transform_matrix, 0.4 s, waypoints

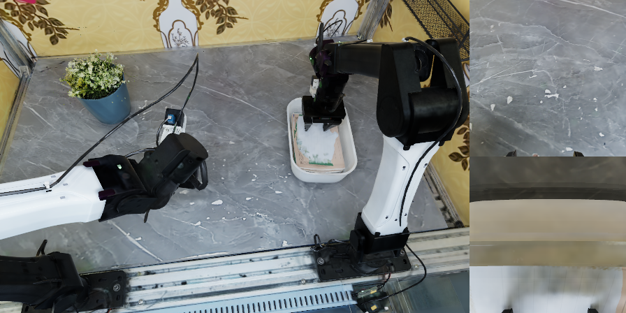R 354 -292 35, 0 0 -100, -14 -99 0, 47. L 233 63 143, 74 -16 -65, -24 -97 -3, 37. Camera -115 -13 702, 51 -6 -86, -12 -99 0
right matrix: 0.990 -0.138 0.002 0.354 -0.138 -0.990 0.002 -0.292 0.001 -0.002 -1.000 0.035; gripper: 0.047
left matrix: 0.631 -0.236 0.739 0.233 -0.177 -0.971 -0.159 0.063 0.755 -0.031 -0.655 0.143; gripper: 0.037

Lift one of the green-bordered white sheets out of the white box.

right matrix: 0.991 -0.131 -0.022 0.349 -0.131 -0.991 0.007 -0.292 -0.023 -0.004 -1.000 0.026; gripper: 0.019
left matrix: 0.684 -0.267 0.678 0.225 -0.206 -0.963 -0.172 -0.029 0.699 -0.022 -0.714 0.147; gripper: 0.036
